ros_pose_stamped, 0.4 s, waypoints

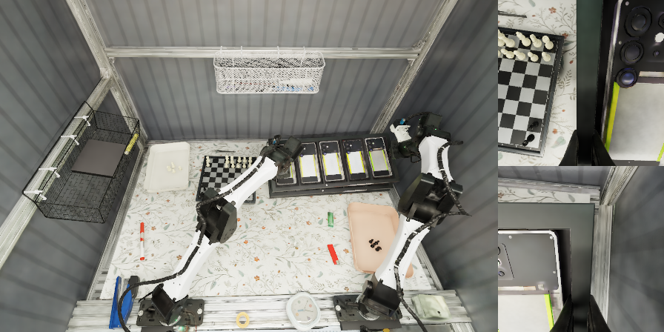R 532 -535 150, 55 1 -84, 6 -100 3, 15. L 457 -39 129, 53 3 -85, 7 -100 1, 15. Camera -120 68 883, 63 -2 -78, -2 -100 0
right_pose: {position: {x: 0.5323, y: -0.5347, z: 0.1501}, orientation: {x: 0.958, y: 0.034, z: 0.285, w: 0.006}}
right_gripper: {position: 0.0154}
left_pose: {position: {x: 0.4571, y: -0.0391, z: 0.1289}, orientation: {x: -0.960, y: -0.036, z: -0.276, w: 0.005}}
left_gripper: {position: 0.0150}

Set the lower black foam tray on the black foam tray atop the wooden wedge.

right_pose: {position: {x: 0.5381, y: -0.5332, z: 0.1310}, orientation: {x: 0.955, y: 0.037, z: 0.295, w: -0.012}}
right_gripper: {position: 0.0000}
left_pose: {position: {x: 0.4656, y: -0.0396, z: 0.1177}, orientation: {x: -0.955, y: -0.037, z: -0.293, w: 0.008}}
left_gripper: {position: 0.0000}
